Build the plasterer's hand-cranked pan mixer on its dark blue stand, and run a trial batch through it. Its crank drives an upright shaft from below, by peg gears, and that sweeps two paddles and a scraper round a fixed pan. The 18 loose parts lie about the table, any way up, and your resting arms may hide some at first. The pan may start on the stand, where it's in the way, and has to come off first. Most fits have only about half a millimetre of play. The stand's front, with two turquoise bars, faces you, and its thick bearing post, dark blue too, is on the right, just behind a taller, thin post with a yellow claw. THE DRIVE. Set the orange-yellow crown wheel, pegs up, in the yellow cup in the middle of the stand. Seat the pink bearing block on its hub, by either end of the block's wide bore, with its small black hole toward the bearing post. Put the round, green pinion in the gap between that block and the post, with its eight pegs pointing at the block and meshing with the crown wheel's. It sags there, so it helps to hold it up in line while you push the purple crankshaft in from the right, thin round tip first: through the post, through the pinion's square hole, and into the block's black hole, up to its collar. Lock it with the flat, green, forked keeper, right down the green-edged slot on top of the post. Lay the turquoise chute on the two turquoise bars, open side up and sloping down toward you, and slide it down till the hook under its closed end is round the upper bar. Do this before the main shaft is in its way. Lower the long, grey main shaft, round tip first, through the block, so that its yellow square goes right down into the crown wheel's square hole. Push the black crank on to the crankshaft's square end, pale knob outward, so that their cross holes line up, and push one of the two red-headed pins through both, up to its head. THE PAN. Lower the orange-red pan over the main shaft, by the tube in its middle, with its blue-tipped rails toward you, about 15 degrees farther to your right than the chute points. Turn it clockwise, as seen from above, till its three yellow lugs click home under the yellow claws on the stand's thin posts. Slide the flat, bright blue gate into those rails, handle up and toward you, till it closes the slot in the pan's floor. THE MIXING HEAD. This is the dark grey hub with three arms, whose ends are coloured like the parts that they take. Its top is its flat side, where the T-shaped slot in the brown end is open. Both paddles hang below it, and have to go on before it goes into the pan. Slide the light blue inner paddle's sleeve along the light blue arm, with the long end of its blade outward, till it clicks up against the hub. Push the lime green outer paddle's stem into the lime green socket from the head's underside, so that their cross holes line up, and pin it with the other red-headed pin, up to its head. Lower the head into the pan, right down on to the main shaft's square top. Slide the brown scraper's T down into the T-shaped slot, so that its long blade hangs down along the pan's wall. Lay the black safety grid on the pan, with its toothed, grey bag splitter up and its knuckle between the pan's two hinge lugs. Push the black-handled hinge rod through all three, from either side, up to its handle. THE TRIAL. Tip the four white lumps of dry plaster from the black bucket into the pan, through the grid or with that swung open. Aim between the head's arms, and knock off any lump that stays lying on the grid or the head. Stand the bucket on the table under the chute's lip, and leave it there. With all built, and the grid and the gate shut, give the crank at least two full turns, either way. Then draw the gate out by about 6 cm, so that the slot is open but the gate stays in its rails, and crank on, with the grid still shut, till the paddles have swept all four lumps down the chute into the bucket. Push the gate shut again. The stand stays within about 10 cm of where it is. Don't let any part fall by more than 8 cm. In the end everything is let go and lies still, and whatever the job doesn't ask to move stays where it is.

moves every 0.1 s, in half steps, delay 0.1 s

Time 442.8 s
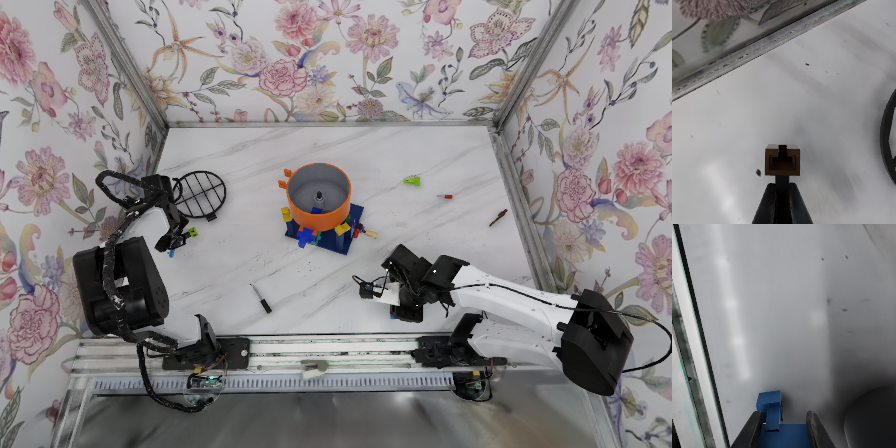C560 R540721318476597503514500599027 L387714366456587525549500587007

R502458502 L575462579549516488494
R499460504 L601444592562520480494
R498470502 L612432598569522475494
R502482500 L623420595573526470494
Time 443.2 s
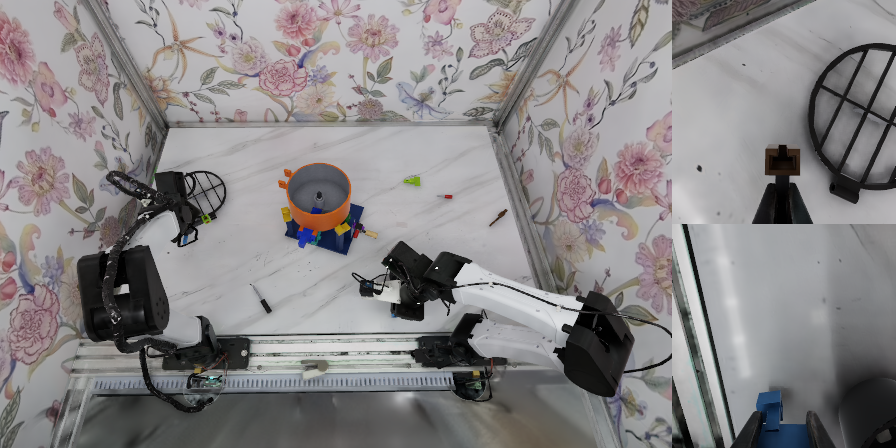C560 R540717318477597503514500599027 L398709377462581545556481580007

R502486502 L631414588572528466494
R498484502 L635404575570530463494
R497484504 L638394565569534459494
R497486504 L640386548567536457494
